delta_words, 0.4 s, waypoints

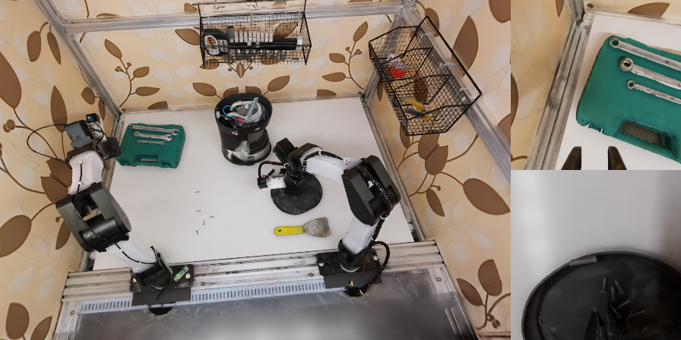R 89 914 451, -18 98 -2, -7 1 100, 5. L -523 782 573, -19 71 67, 97 1 26, 19. Camera 956, -2 86 52, 100 2 0

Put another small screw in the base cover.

R right 6 down 11 near 1 tipaway 0 open 13 L right 0 tipaway 0 close 1
